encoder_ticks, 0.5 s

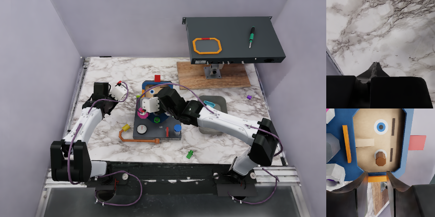R joints 57 92 77 -21 22 -57, 314 21 223, 70 42 -57, 62 2 78, 31. L joints -3 76 50 -24 1 38, 333 313 112, 63 -3 -78, -52 -76 -39, 0. Camera -164 42 956, 49 -1 -87, -1 -100 1
2701,3096,2919,1804,2299,1395,31,2013,2910,2612,1769,2059,2482,0

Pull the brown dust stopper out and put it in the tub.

2703,3088,2919,1829,2271,1405,32,2013,2910,2612,1769,2059,2482,0
